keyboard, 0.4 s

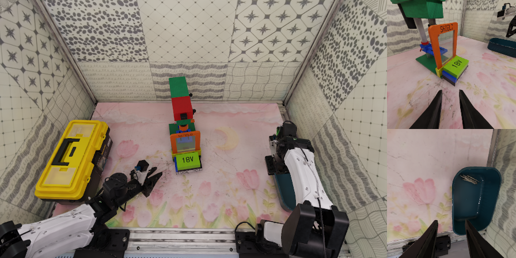R 332 736 350, 20 97 15, 98 -21 2, 50. L -152 752 348, 65 30 70, 73 0 -68, 31. Camera 883, 0 80 60, 100 0 0

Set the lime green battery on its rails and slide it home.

L> x1
